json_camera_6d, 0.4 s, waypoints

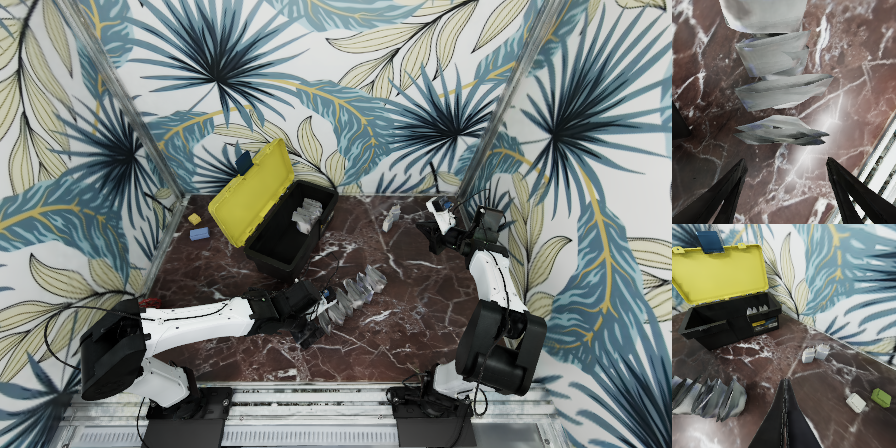R 237 5 841, -62 -30 72, 74 -52 42, 0. L -65 269 819, 36 35 86, 55 66 -50, 82. Camera 894, 0 -62 -78
{"right": {"position": [0.237, 0.005, 0.841], "rotation": [-0.250, -0.798, -0.548, 0.741, -0.522, 0.423], "gripper": 0.000}, "left": {"position": [-0.065, 0.269, 0.819], "rotation": [0.752, -0.657, -0.046, 0.551, 0.665, -0.505], "gripper": 0.082}}

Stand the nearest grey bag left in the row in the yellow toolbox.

{"right": {"position": [0.237, 0.005, 0.841], "rotation": [-0.249, -0.799, -0.547, 0.741, -0.521, 0.424], "gripper": 0.000}, "left": {"position": [-0.039, 0.265, 0.839], "rotation": [0.747, -0.662, -0.068, 0.539, 0.662, -0.521], "gripper": 0.082}}
